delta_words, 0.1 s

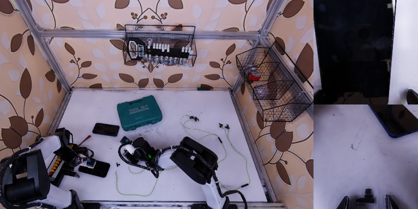R -156 874 398, -71 57 41, 50 0 86, 38. L -374 874 319, 21 98 -5, -22 -1 -98, 93. Camera 890, 0 77 64, 100 0 0

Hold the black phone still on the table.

R left 1 down 1 cw 1 tipleft 1 close 1 L right 1 away 4 tipleft 1
